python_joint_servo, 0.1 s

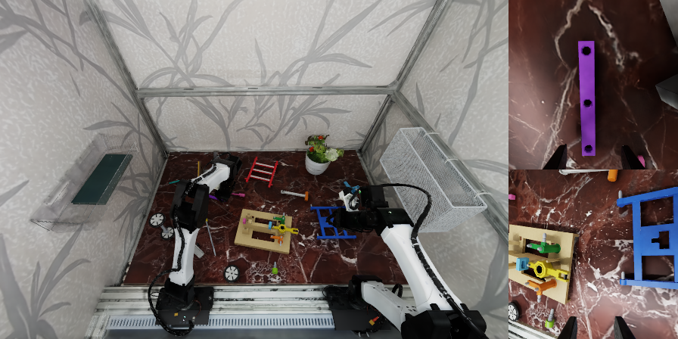R joints -1 59 50 -59 -25 12, 225 -236 168, 37 41 -83, -2 -89 -45, 28. L joints -19 129 100 -62 -15 -91, 421 205 32, 9 24 -97, 95 -32 1, 41. Camera -119 46 888, 64 1 -77, 0 -100 -1
right.servo_j([-0.009, 1.021, 0.880, -1.023, -0.430, 0.201])
right.gripper.move(0.028)
left.servo_j([-0.334, 2.245, 1.750, -1.074, -0.253, -1.580])
left.gripper.move(0.041)

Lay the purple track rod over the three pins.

right.servo_j([-0.010, 1.022, 0.884, -1.025, -0.430, 0.193])
right.gripper.move(0.027)
left.servo_j([-0.318, 2.257, 1.718, -1.039, -0.250, -1.576])
